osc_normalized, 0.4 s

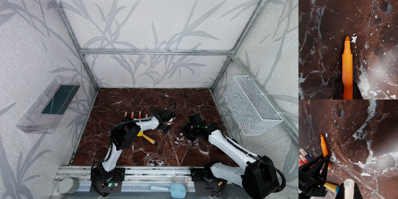R 237 -179 88, 33 29 -90, -69 -58 -44, 14. L 317 -77 15, 29 -34 -89, -76 -65 -1, 14. Camera -112 59 884, 63 0 -78, 0 -100 1

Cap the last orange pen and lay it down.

[0.000, 0.000, 0.000, 0.000, 0.000, 0.000, 1.00, -0.046, 0.062, 0.271, -0.038, 0.091, -0.015, 1.00]
